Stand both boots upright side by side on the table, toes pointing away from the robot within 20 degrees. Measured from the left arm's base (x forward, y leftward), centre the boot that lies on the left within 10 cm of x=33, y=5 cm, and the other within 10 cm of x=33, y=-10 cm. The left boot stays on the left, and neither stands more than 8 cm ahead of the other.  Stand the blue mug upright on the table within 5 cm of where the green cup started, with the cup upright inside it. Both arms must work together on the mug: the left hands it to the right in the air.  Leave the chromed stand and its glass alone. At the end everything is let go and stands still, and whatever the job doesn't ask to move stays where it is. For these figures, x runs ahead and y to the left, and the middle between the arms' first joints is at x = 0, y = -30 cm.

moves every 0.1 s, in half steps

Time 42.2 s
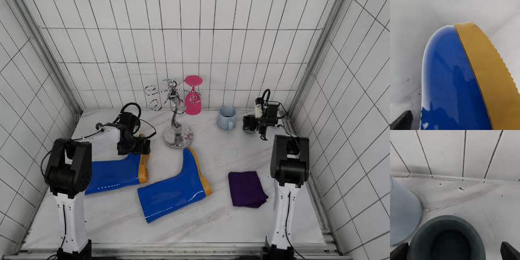C549 R571703441490561579599501512092 L435715396513595529599488494092

R492504509 L508488521511498497500
R495498508 L507484519511500497500
R495500508 L507484516508500498460
R495500508 L506486513507500500460
R494502506 L505486510506500499460
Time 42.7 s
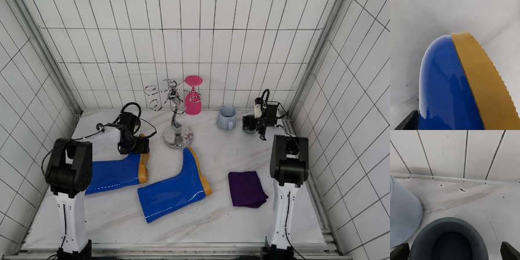C549 R570703442490559580599500512092 L435715398514594531599488494077

R497502505 L505488510506500499460
R501504503 L505488510506500499460
R504504500500502500468 L504484509
R503502499500502500468 L504480509
R503502499500502500482 L503458507
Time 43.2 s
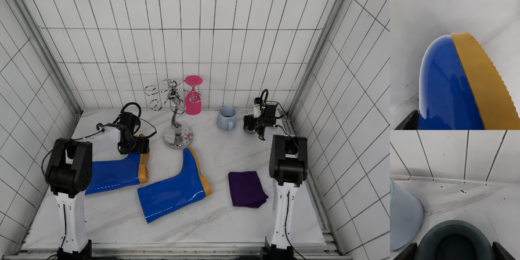C549 R570703443491559580599500511074 L435715398514594531599488494077

R501502498500500500487 L502436504
R501502498498500499487 L491408499505500503490
R501502498498500499487 L482382496506500506490
L480382497508500505490
R501480498 L454380490508502517490
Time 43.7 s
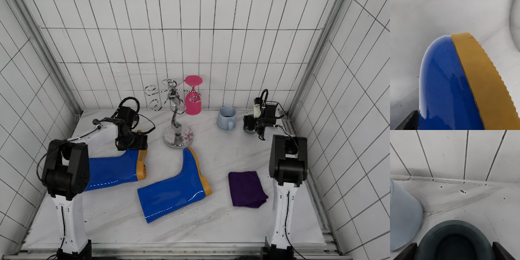C549 R570703443491559580599501511075 L434706397511594531599490495077

R501458498 L428390479506504528490
R501440498 L409406469502504539490
R501422498 L393416467500504545490
R500418500 L413428474501506540490
R499398502507498500490 L419434475501508543490
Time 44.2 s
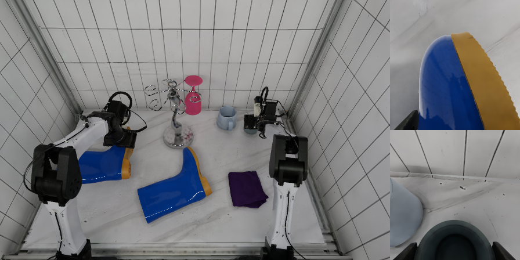C549 R570702442491563577599501510075 L422697393495595530600507494077

R500378504512498500490 L419436475503510549490
R500358504513498498490 L415438473504510554490
R498344503514498500490 L412440471503510560490
R491356504514498500490 L411452466499508563490
R485376502514498500490 L414460468498508564490
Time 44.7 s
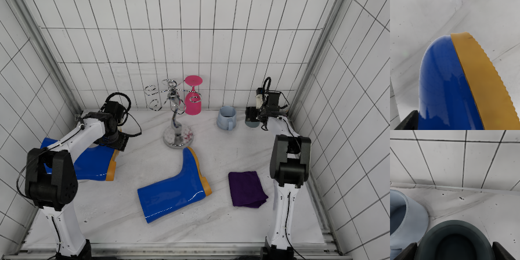C549 R570690444491563577599501510075 L408692389469590531592536488077

R477398500512498500490 L416464469498506564490
R469412500509498501490 L415462473499506566490
R465416504509498501490 L418460477501504567490
R464418508512498500490 L418458480501504567490
R464426508512500500490 L421462484502502569490
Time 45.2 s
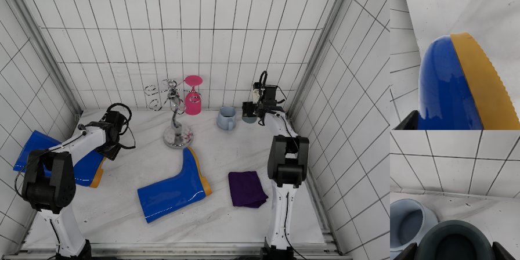C549 R565684445491563577599501511075 L396694384443577529576562482077

R465440507509500501490 L422466485502502569490
R476448504509500501490 L424474486503500570490
R488450504509500501490 L426478487503498570490
R498456503509502501490 L434480489504496566490
R501456503509502501490 L439480493503492563490
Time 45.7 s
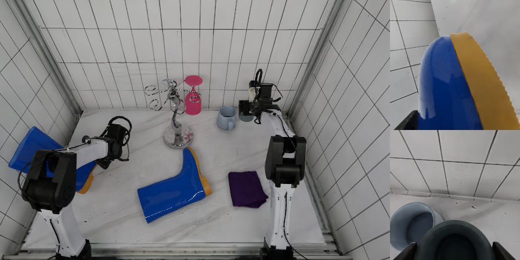C549 R561683445491563577599500511075 L387698381423556530553583480077

R501456503509502501490 L448484493503492556490
R498456503509500501490 L454490490500492549490
R498456503509500501490 L462486488500492542490
R498458503509500501490 L469478490498490537490
R497466501507500500490 L472482492500490531490
